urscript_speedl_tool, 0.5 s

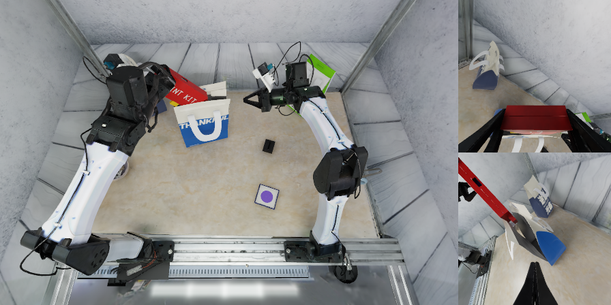R 64 601 494, -92 35 17, 33 48 81, 0. L -209 449 448, 1 32 95, 76 -62 20, 82. Camera 850, 0 90 43, 100 0 0

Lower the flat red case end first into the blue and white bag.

speedl(in_tool([0.000, 0.000, 0.000, 0.00, 0.00, 0.00]), a=5) # right
rq_move(255) # right
speedl(in_tool([-0.119, 0.032, 0.051, 0.22, -0.05, 0.48]), a=5) # left
rq_move(141) # left
